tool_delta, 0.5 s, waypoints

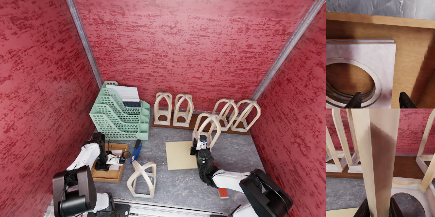R 232 732 439, 2 18 98, 100 0 -2, 21. L -303 826 314, -1 100 1, 2 1 -100, 45. Camera 872, 2 72 69, 100 -3 0

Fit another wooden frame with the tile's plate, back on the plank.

R514517564505503499479 L500503508499500499501
